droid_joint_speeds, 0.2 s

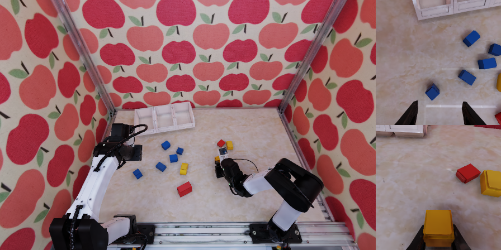R joints 40 98 25 39 21 14, 325 -106 33, 81 22 -54, 27 -96 0, 31. L joints -1 69 62 -54 0 -1, 294 301 185, 49 -1 -87, -1 -100 0, 56. Camera -126 43 883, 64 2 -77, 0 -100 -2

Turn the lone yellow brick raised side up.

[-0.01, -0.09, 0.04, -0.15, 0.03, -0.02, 0.80, 0.00, 0.00, 0.00, 0.00, 0.00, 0.00, 0.40]
